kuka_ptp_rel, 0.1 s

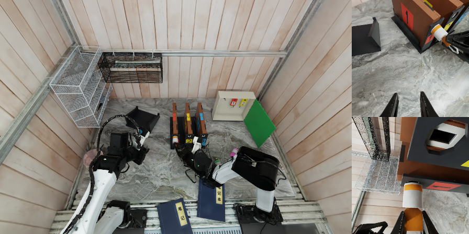R joints 57 113 37 71 18 80, 302 63 130, 78 62 -9, 5 -21 -98, 23. L joints -7 53 43 -37 20 19, 261 214 183, 57 -42 -70, -57 -82 2, 29. Camera -106 90 878, 62 -3 -78, -4 -100 1

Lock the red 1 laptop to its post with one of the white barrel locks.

R: PTP_REL {A1 0.06, A2 -0.04, A3 0.01, A4 -0.21, A5 -0.13, A6 0.14}
R: GRIP(40.5)
L: GRIP(27.7)
